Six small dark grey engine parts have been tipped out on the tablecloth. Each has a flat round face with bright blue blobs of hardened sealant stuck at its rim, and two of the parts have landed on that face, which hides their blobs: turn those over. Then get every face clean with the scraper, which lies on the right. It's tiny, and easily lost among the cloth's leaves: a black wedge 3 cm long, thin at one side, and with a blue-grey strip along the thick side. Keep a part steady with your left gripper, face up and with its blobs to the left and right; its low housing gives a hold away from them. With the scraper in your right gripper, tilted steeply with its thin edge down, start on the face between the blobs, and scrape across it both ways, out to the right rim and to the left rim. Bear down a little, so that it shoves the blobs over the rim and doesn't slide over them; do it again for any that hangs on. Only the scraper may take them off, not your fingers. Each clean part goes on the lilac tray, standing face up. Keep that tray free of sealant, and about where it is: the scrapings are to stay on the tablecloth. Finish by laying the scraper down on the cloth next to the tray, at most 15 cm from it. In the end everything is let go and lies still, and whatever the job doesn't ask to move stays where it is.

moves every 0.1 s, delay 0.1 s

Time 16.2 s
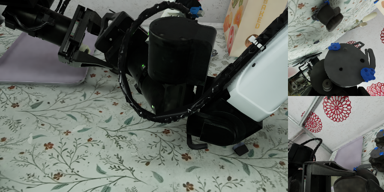C541 R494551352458496591564570533082 L488568358590543498531438572054

R511565484501475453500 L499489498542515498490
R512568488502472450500 L500485500546516498490
R515572491501471449500 L500482501548517497490
R517575489500470449500 L501479502549517497490
R518576487499470450500 L501477503551517497490
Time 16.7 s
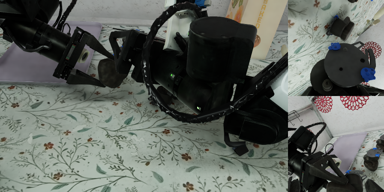C541 R498555351436505577571541557082 L485577355585553500548423542054

R520577484498469451500 L501477505552517497490
R518571484498470453500 L501477506552518498490
R518566484498470456500 L502477509552518498490
R519564483498470457500 L502477511553518499490
R520561483497470458500 L502477511554518499490
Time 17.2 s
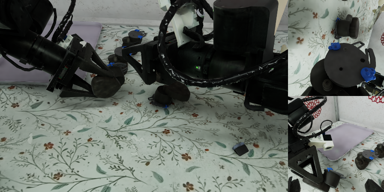C541 R502559354422521559561506579082 L482582351581558508558419500054

R522561482497471458500 L502476512555517499490
R524562480496471458500 L502475514555518499490
R527569478493471457505 L502474516556518500490
R530575477491472456505 L502472518557518500490
R532573476491472456500 L502471519559518500490
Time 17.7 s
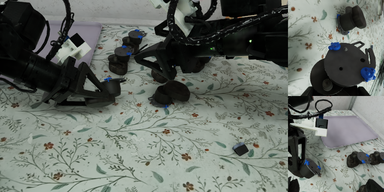C541 R505560358419540544536474590086 L479589348578560518561433458054

R533573475490473456500 L502470519559518500490
R535569473490473457500 L502471520559518501490
R536565472489473458500 L502471521559518501490
R539563473489474457500 L503473520557518501490
R542562473490476456500 L503475518556518500490
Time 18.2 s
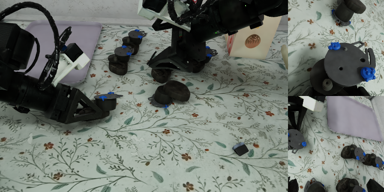C541 R508563363429563532499453588086 L476594344577557528556461426054

R543561471489476456500 L504476516552517499490
R545560470489477455500 L504476513548516498490
R545558470489477455500 L505475513543515496490
R546557469489477455500 L504476512539513495490
R547555468489477455500 L503482509530510495490
